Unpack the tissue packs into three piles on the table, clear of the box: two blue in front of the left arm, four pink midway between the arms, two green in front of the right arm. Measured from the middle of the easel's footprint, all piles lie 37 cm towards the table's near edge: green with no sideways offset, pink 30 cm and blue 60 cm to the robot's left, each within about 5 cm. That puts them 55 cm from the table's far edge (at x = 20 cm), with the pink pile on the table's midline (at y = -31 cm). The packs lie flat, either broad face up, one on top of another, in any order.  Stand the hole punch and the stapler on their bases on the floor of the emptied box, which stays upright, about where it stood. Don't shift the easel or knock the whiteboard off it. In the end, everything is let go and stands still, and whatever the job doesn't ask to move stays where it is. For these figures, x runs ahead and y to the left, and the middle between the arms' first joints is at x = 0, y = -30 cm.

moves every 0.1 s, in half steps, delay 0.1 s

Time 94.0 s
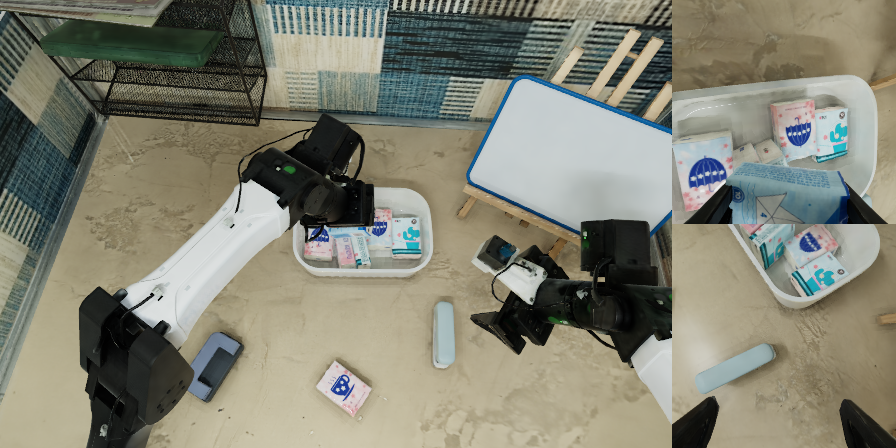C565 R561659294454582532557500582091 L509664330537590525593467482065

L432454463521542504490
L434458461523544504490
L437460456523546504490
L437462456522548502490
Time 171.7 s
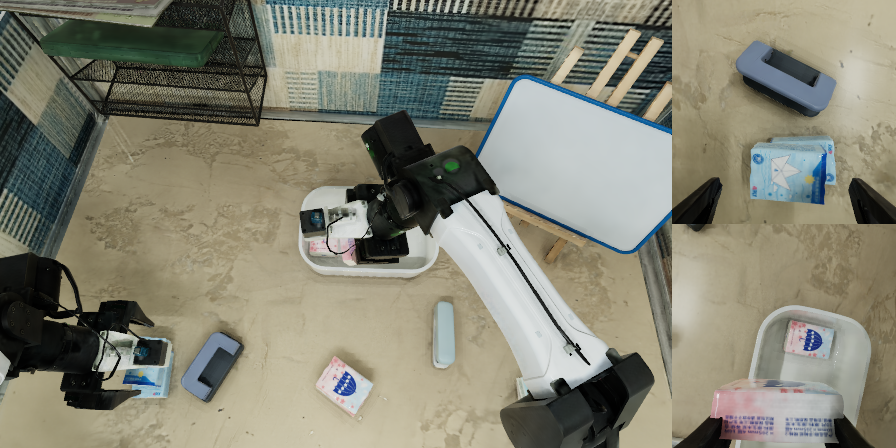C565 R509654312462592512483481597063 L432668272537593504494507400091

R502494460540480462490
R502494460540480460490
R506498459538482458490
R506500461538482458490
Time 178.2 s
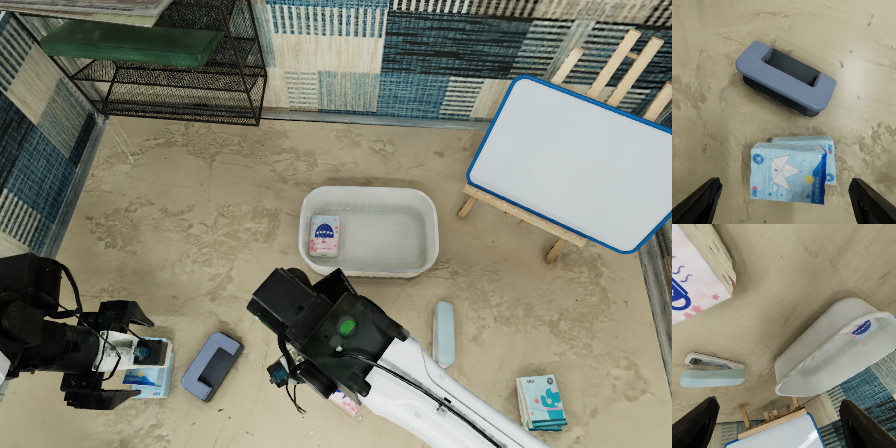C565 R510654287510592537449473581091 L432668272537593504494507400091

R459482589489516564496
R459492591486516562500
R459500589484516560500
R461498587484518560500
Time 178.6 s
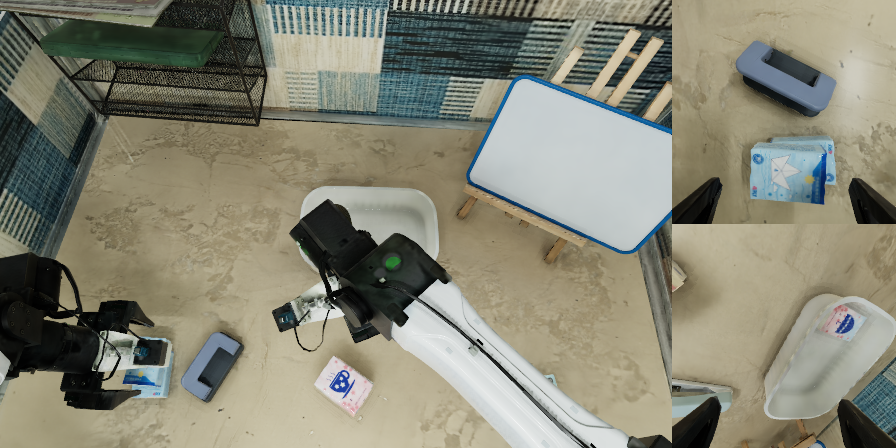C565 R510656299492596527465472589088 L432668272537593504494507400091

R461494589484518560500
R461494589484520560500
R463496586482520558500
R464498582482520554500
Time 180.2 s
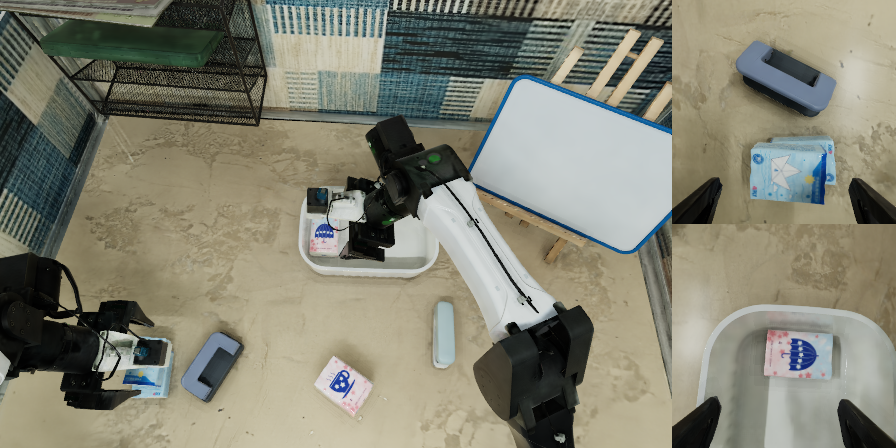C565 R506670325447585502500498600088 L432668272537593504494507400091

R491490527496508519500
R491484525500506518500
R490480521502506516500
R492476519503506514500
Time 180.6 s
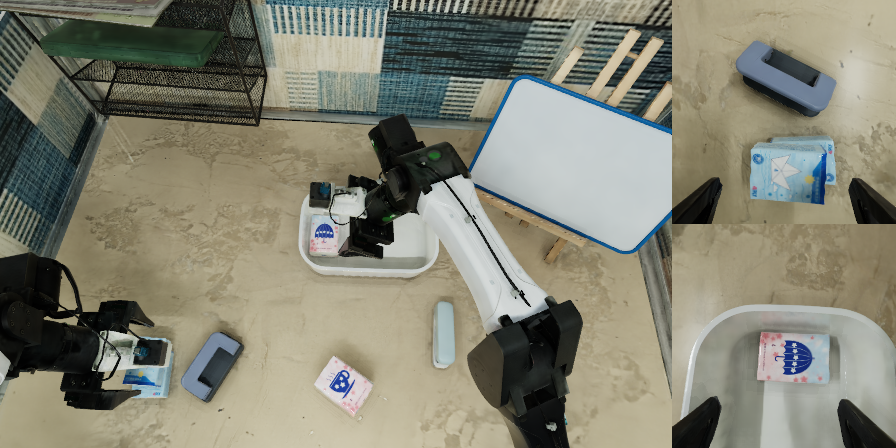C565 R505672326444583500502502600088 L432668272537593504494507400091

R492478519503506514500
R492478519505504512500
R492478519505504512500
R494480521505504512500
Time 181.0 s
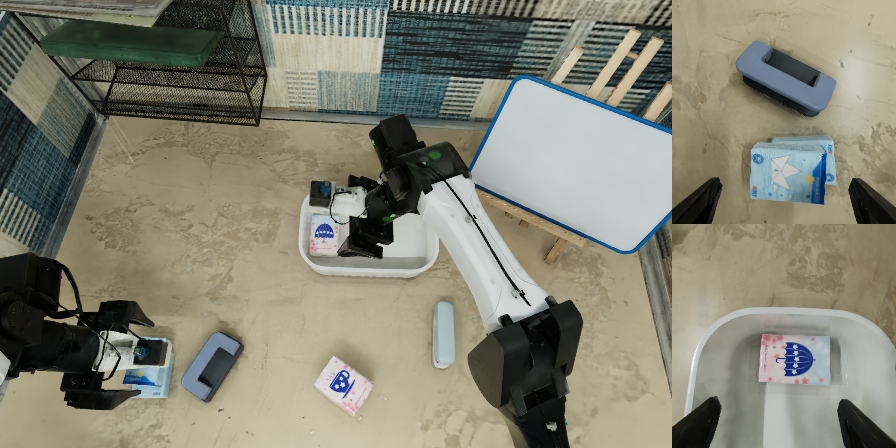C565 R505671326443582499503503600088 L432668272537593504494507400091

R494482519507502509500
R495488513505502506500
R497494506
R496496502
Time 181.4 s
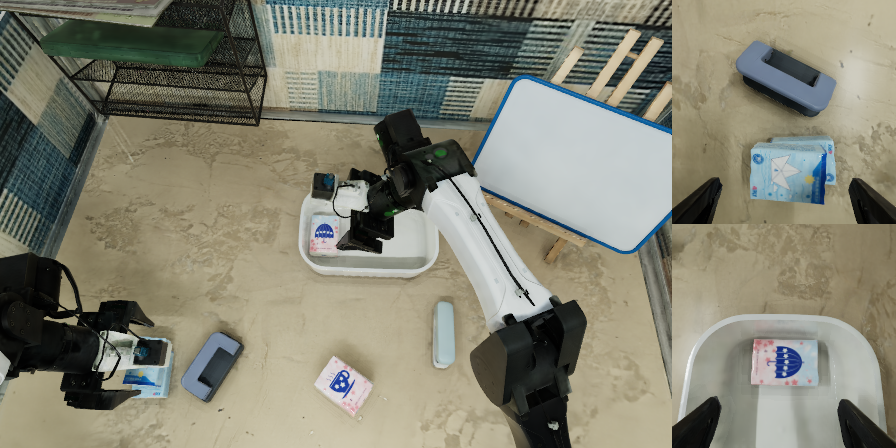C565 R505669328440580502504501600088 L432668272537593504494507400091

hold
R500504498
R502510496
R502510496
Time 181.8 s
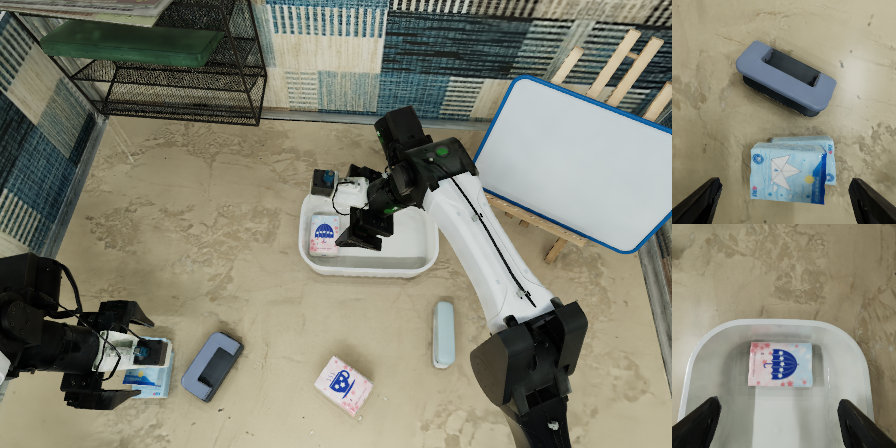C565 R504668329439579503505499600088 L432668272537593504494507400091

R504510496
R504510498
R504508498
R502508496
R502506496
R502502496
hold
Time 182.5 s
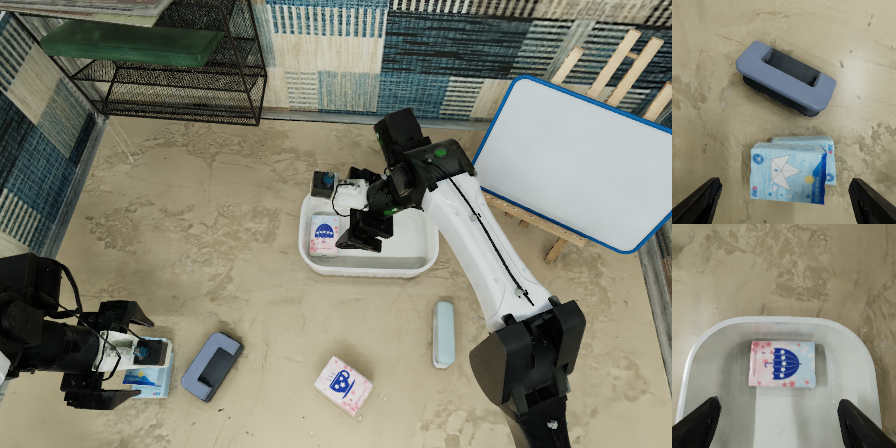C565 R505669329440580502505501600088 L432668272537593504494507400091

R502496500
R502496502
hold
R490516501
R480536502504500500500
R474554505
R469548507506500501500
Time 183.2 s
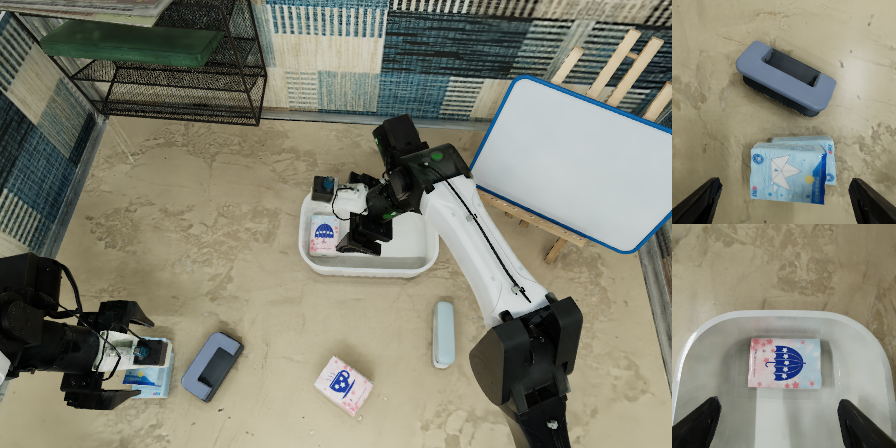C565 R505677327441581499505505600088 L432668272537593504494507400091

R467516515512500503500
R468512517513500505500
R473520513508500501500
R477526508
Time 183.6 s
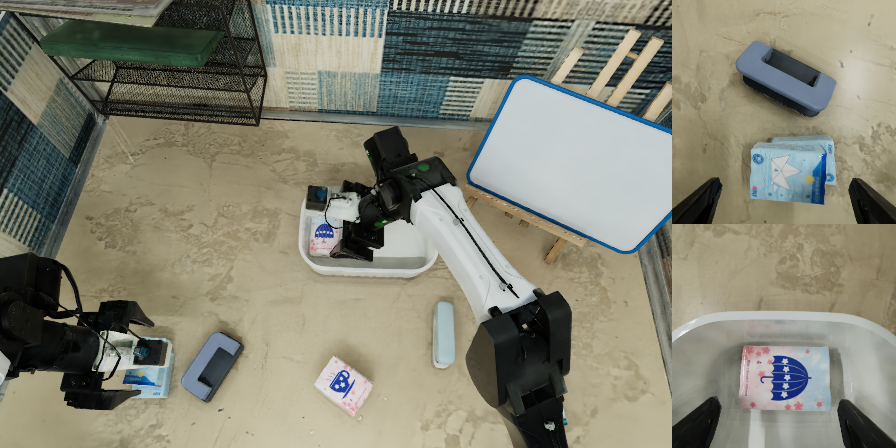C565 R502680328440580502505502600088 L432668272537593504494507400091

R477528506
R478528504
R482528502
R484528502
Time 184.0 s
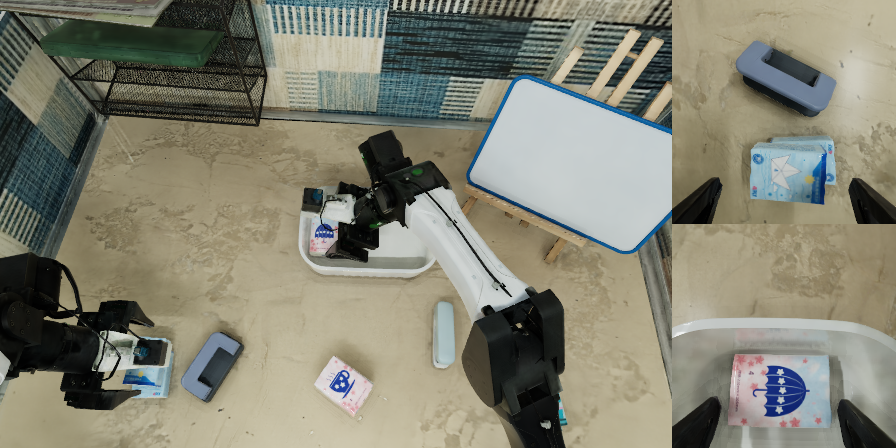C565 R500682329439579503505500600088 L432668272537593504494507400091

R484528502
R482526504
R484522502
R486518499
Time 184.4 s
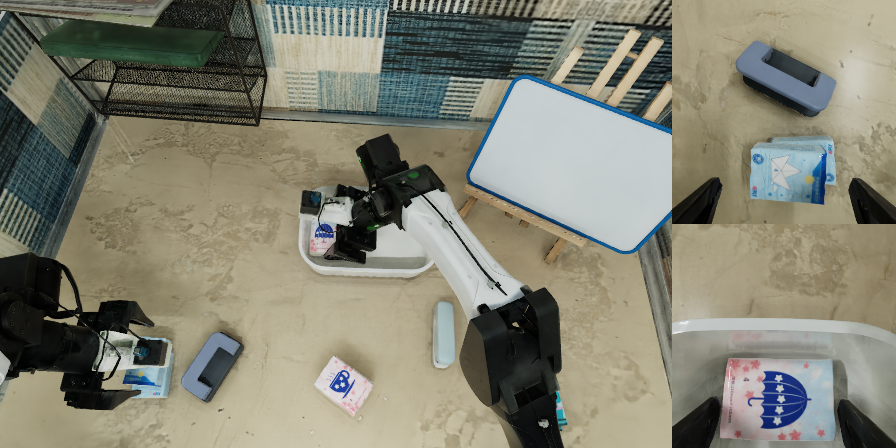C565 R499685329439580502505501600088 L432668272537593504494507400091

R488512501
R490508501
R490508501
R490508501
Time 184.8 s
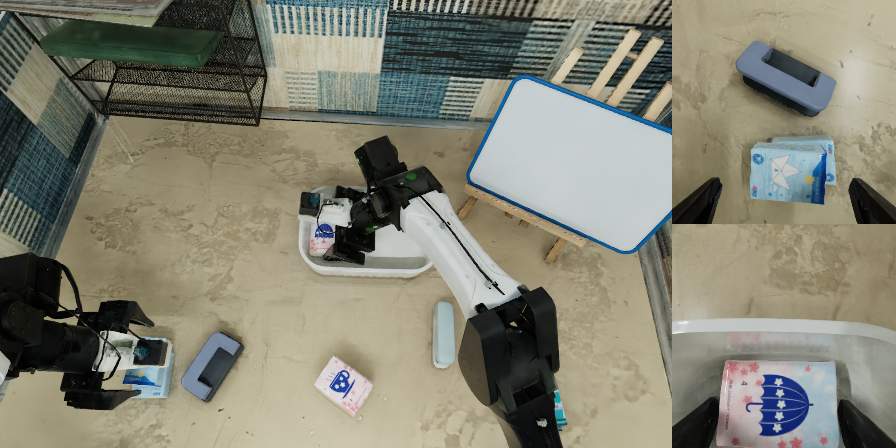C565 R499686329440580503505500600088 L432668272537593504494507400091

R490508499
R494508499
R498506500
hold
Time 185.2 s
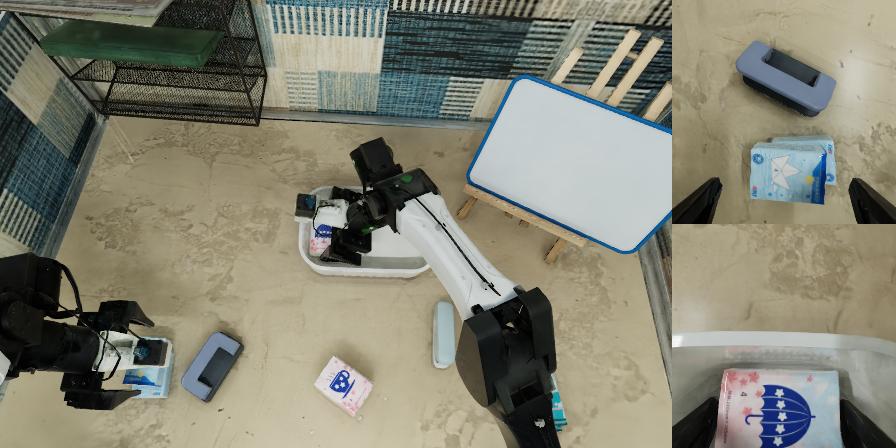C565 R497686329440580503504499600088 L432668272537593504494507400091

hold
hold
hold
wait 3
R502498502500500502460
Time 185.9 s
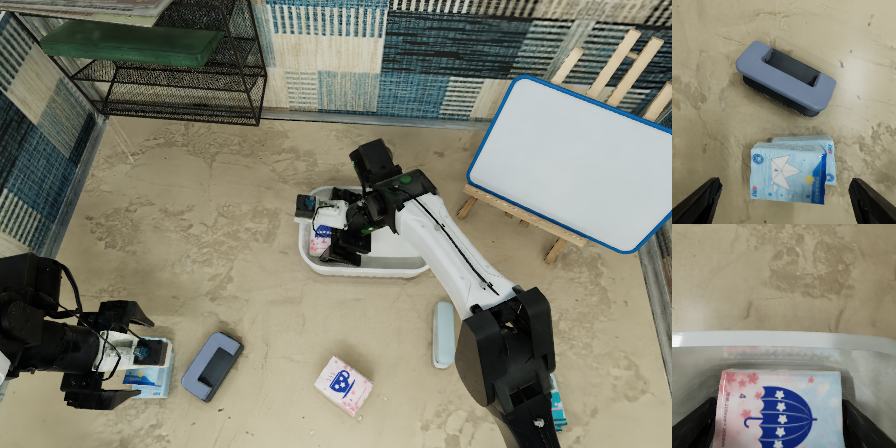C565 R497687329440580503505500600088 L432668272537593504494507400091

R502498502500500502460
R502498500500500502460
R502498500500500502460
R500496500500500500460
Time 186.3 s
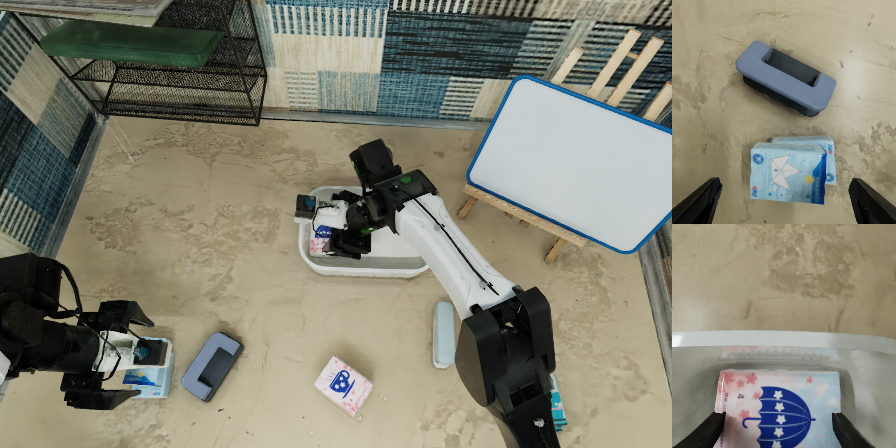C565 R497687329440580503505500600063 L432668272537593504494507400091

R500496500500500500460
R504482498
R506470497
R510448495
R513426491
R517392488
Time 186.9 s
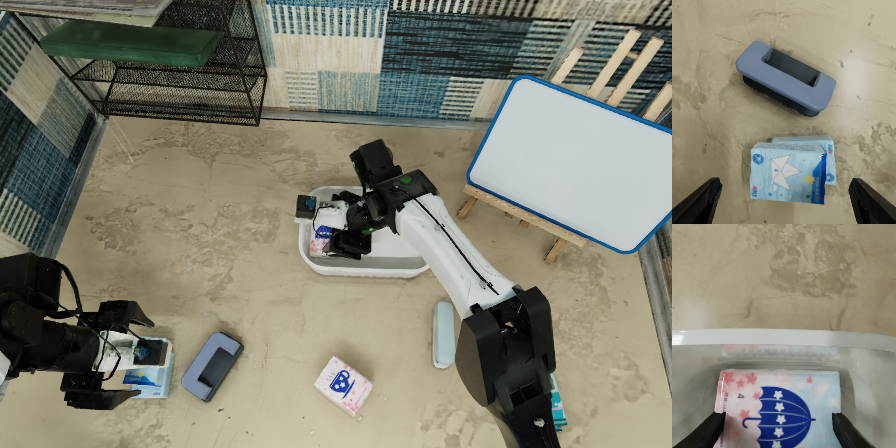C565 R498687328441580501504502600063 L432668272537593504494507400091

R521362490
R518348478510490501490
R516346462514480499490
R513374432514468495490
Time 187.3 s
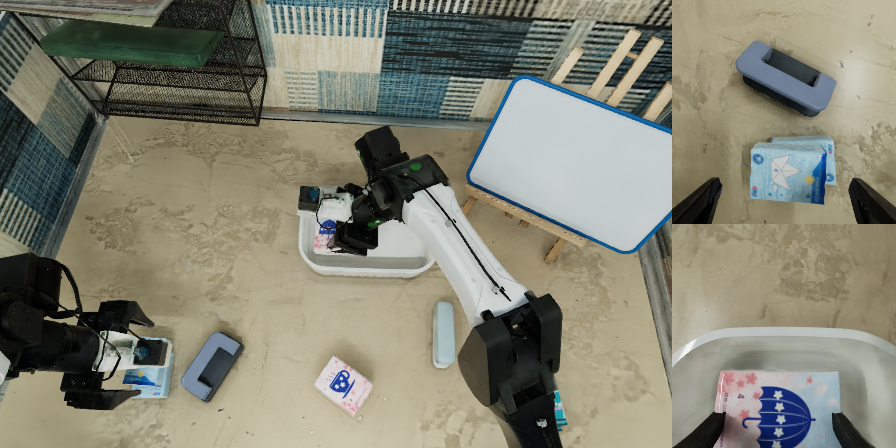C565 R500674327441581500503502600063 L432668272537593504494507400091

R515400414511462491490
R512424400509456487490
R505436395509452487490
R503446393509450489490
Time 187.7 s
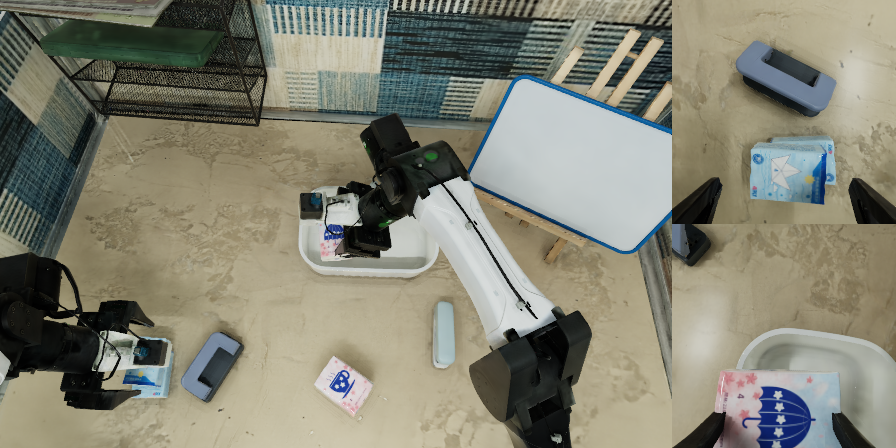C565 R502664318444583494489499599063 L432668272537593504494507400091

R507452391507450491490
R511452394507450493490
R511450398510450495490
R509454396510448497490
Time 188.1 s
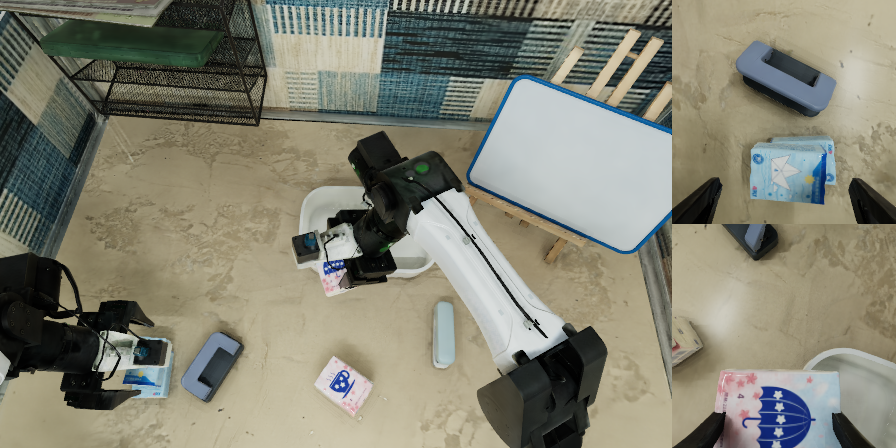C565 R503661301452586481464500593063 L432668272537593504494507400091

R509460394508448497490
R511464394506448497490
R511468394504450500490
R513474394502450502490
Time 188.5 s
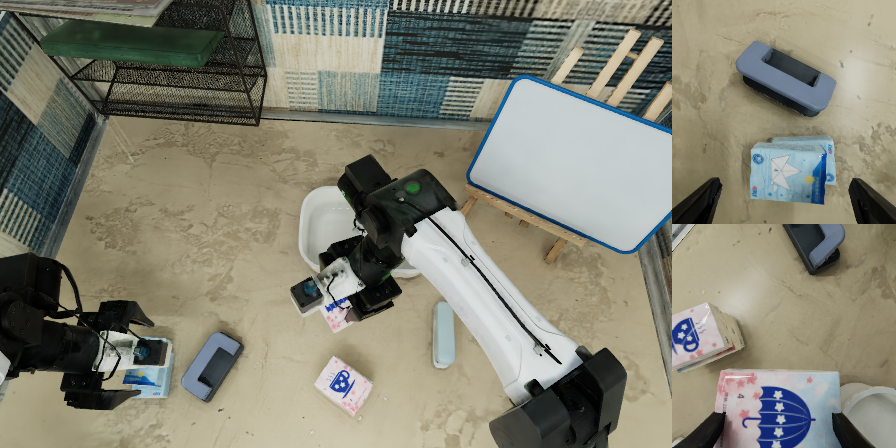C565 R503660288458586472446500584063 L432668272537593504494507400091

R513476394502450502490
R513484398502450504490
R512490404501452506490
R513488428500462504490
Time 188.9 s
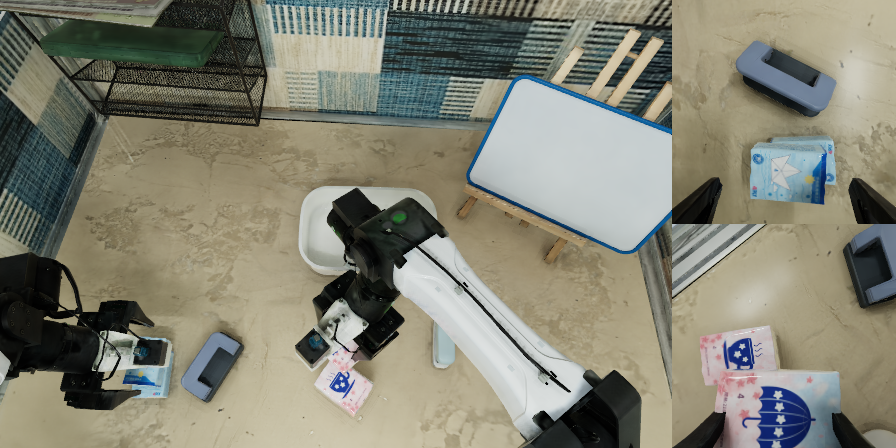C565 R504662272466586461426502568063 L432668272537593504494507400091

R508492443503474506490
R507494449505484506490
R507494449504488504490
R500486464507490505490
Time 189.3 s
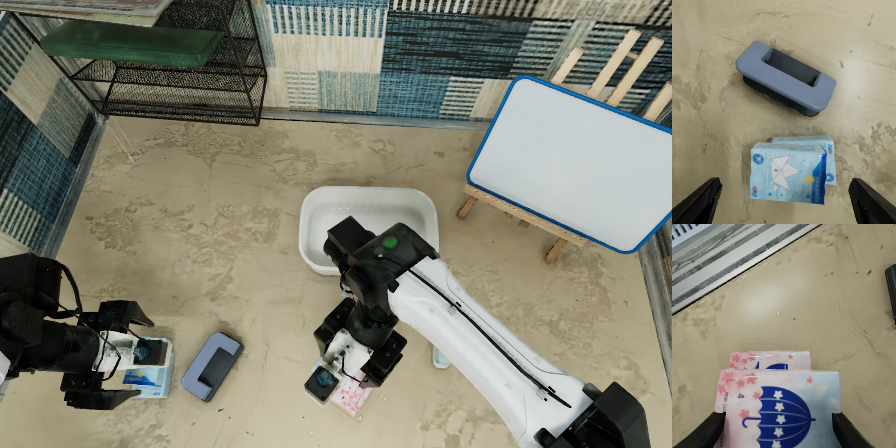C565 R506665265470585456421504561063 L432668272537593504494507400091

R496490480507494507490
R497494488507496505490
R499498490504496504490
R497492492504496504490
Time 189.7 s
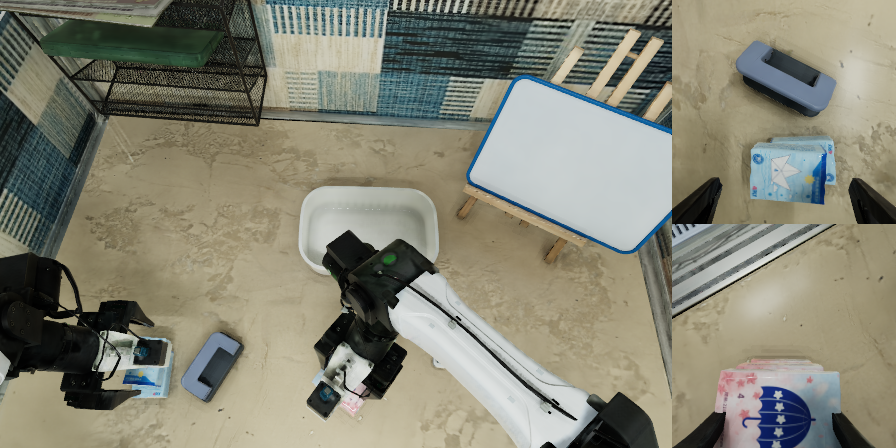C565 R506667262470585457420502560063 L432668272537593504494507400091

R499494492504496504490
R499496490
R501500490
R501494490
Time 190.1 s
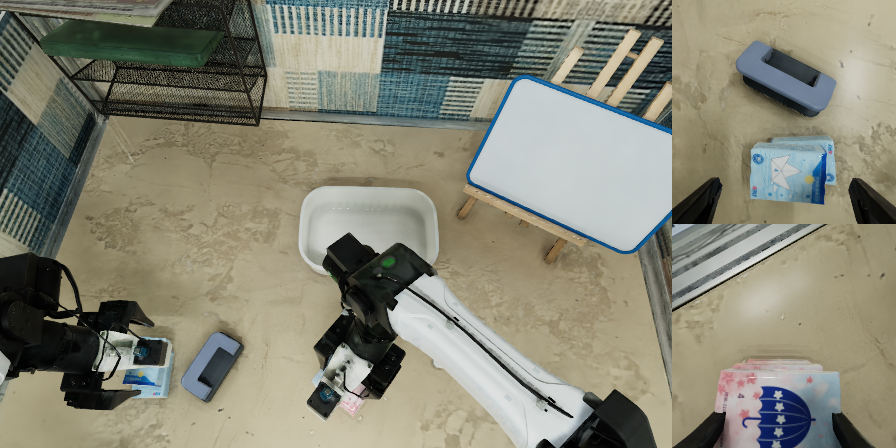C565 R506669262469585458420501560063 L432668272537593504494507400091

R501488490
R501486490
R501484490
R501484490
R501484490
R501486492
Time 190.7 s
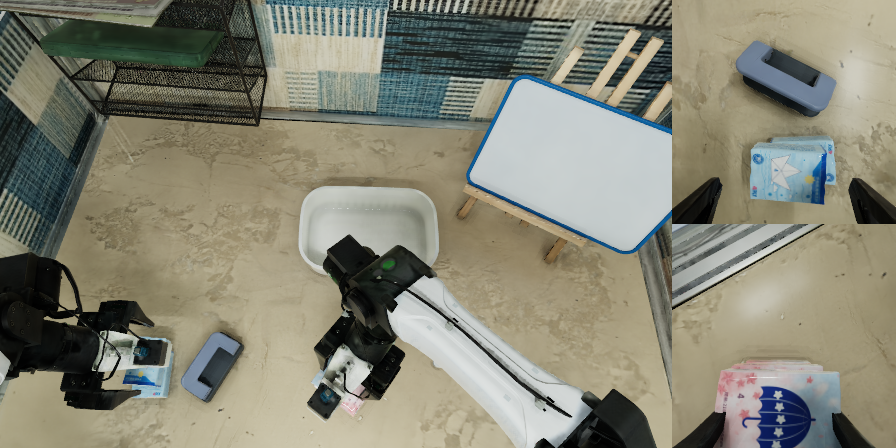C565 R506669262469585458420500560063 L432668272537593504494507400091

R501488494
R504492496
R504496496
R504496496
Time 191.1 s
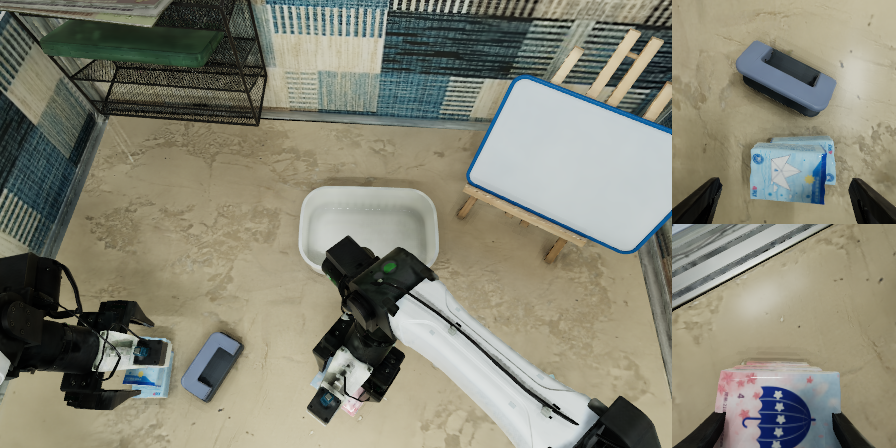C565 R505668262468585459419498559063 L432668272537593504494507400091

R504498496
R504498498
hold
hold
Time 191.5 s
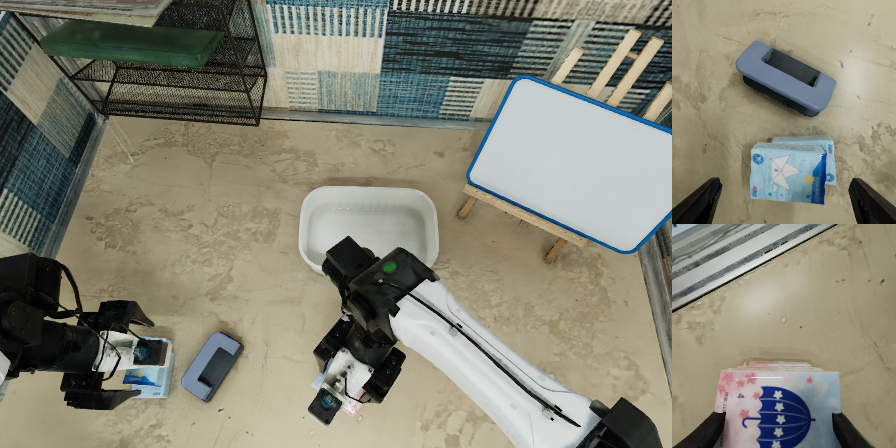C565 R506668261469585458419499558063 L432668272537593504494507400091

hold
hold
hold
R498500502500500500530
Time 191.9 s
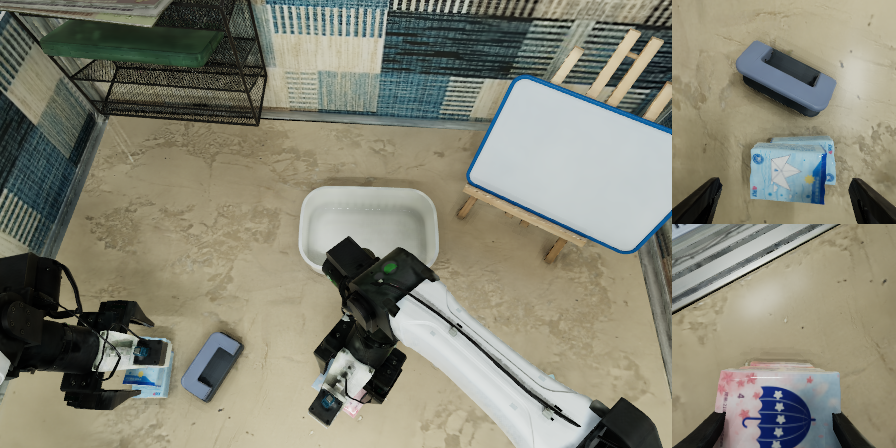C565 R506668261469585458419500558064 L432668272537593504494507400091

R498500502500500500529
R498500502500500500525
hold
hold
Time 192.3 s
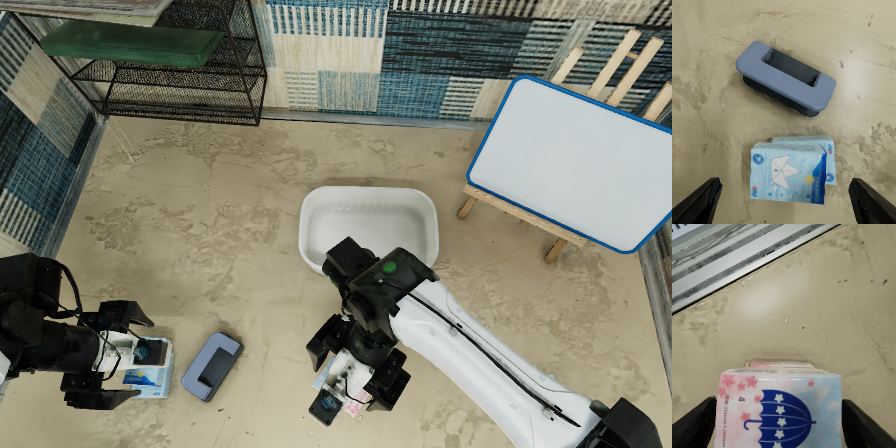C565 R506668261469585458419500558091 L432668272537593504494507400091

hold
R498488502 L510502499498486502500
R498476502 L520504498494470505500
R500456500 L526506495493456507495
R502442498 L526506497491446509495
R515438494499514490500 L522508502491440511494
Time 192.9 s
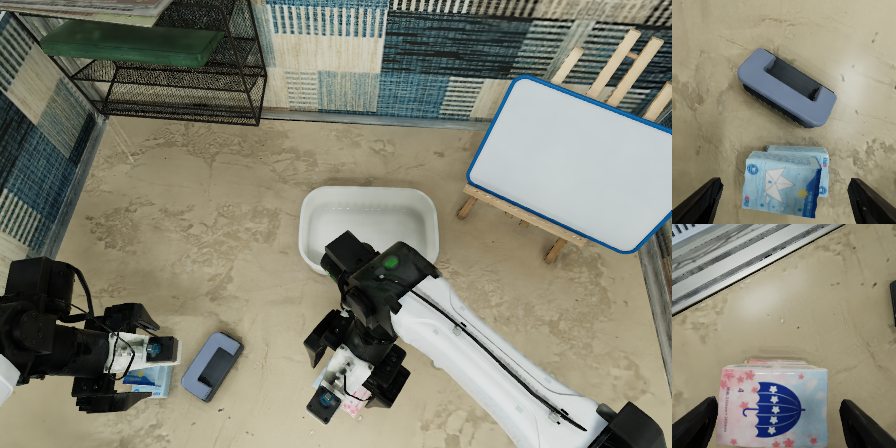C565 R505662262469586459419498558091 L436668271535593506508504400087

R527440489498526480500 L521508506493438511500
R547454485499538470500 L519508506493436511495
R557462488498546466500 L517508508495434509500
R565478491500550466500 L517508510497432508495
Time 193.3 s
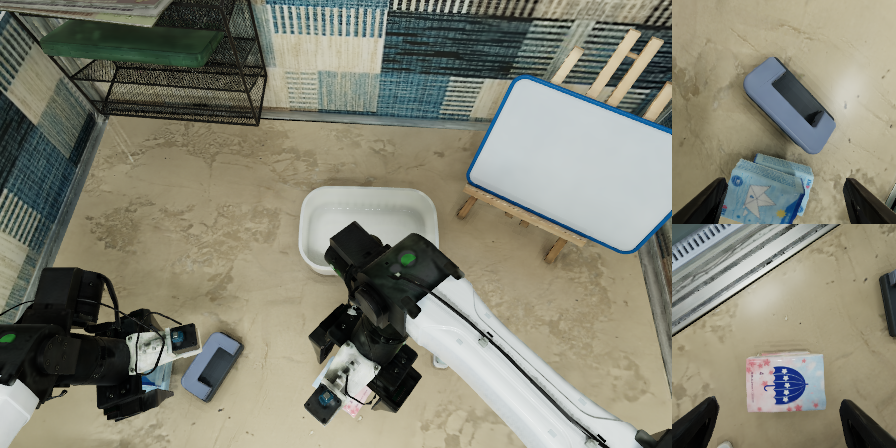C565 R509654261471589464427504568091 L441669270529595509533499405081

R574494492500552466500 L517508510499432508500
R578510492498554466500 L519506512501432508500
R576516498500556466500 L518506514503432506500
R574518500505556467500 L518506514505432506500
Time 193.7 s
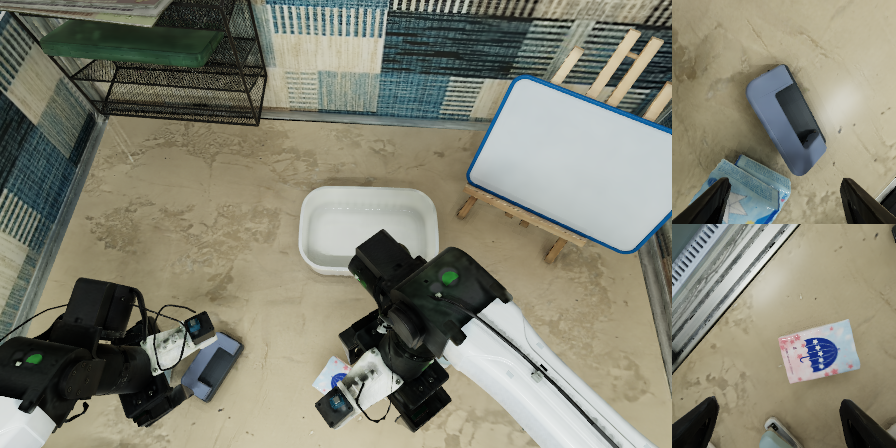C565 R518652259477593470442512581091 L445670268523597512554497416078

R571520503507556471500 L518506516505430506500
R569520507509556473500 L518508516506430503500
R566522511511558475500 L516510518508430503500
R564524511514558476500 L506506519510446503500
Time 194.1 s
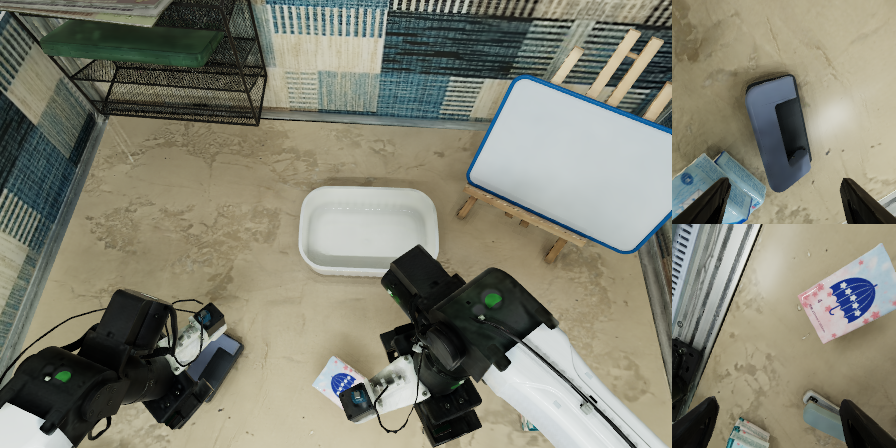C565 R531653257485596478469517594091 L450672267516597516577498437078

R563526509514558478500 L500500522510462501500
R564524511516558480500 L495496525512476501500
R564522513518558480500 L494496523510486501500
R544520515515542486500 L496498521510492501500
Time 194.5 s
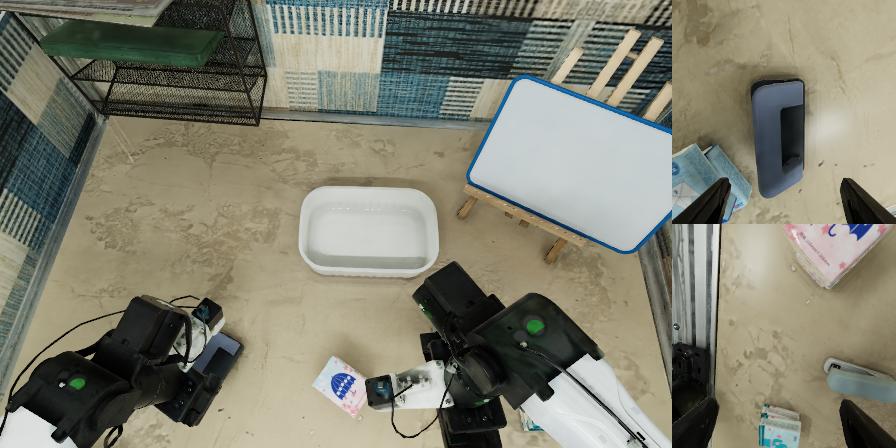C565 R541655256491599487495513599091 L451673268514597518585498447078

R540518516513540489500 L498498518510494501500
R538520516513538491500 L497498514508496501500
R539520512513538491500 L497498510506498501500
R527516511511528493500 L499498506
